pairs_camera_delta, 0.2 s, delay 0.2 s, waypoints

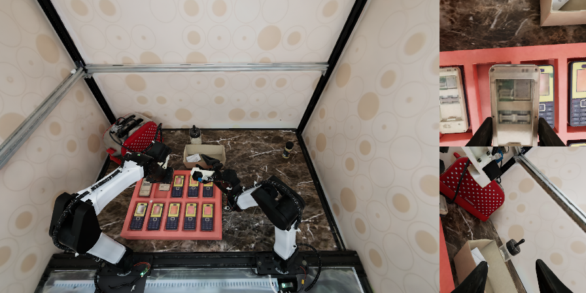R -84 67 858, -68 -60 42, 48 -80 -36, 56. L -245 146 869, 4 37 93, 100 4 -6, 47. Camera 885, 0 -64 -77

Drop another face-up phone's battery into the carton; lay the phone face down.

R: position x=+3 y=-3 z=+38 rotation rx=-10.5 ry=-6.2 rz=+5.7 grip=+1 | L: position x=-22 y=+17 z=+26 rotation rx=+1.0 ry=-1.2 rz=-0.8 grip=-11
